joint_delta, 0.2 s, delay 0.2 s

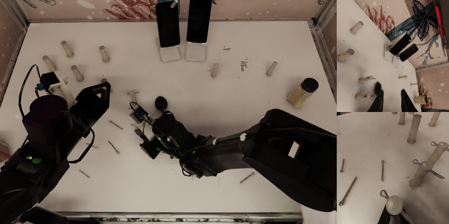R joints 57 121 53 37 2 2, 280 120 28, 49 69 -53, 81 -59 -2, 13. L joints -18 56 22 18 1 -58, 324 194 190, 90 -31 -31, 8 -58 81, 24. Camera 9 30 700, 44 1 -90, 1 -100 -1

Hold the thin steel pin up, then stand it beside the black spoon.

R504522504528526505487 L500500500500500500501
